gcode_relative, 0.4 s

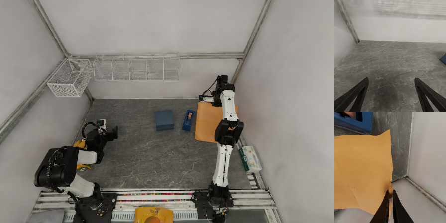R 549 -391 168, 43 -6 -90, 89 -11 44, 8. L 392 312 98, 95 -3 -30, -2 -100 4, 92. Camera -120 -57 873, 64 -1 -77, -1 -100 0

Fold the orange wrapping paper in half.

T1 G91 G1 X-0.5 Y0.5 Z0.7 A-0.1 B0.1 C0.1 S0.0
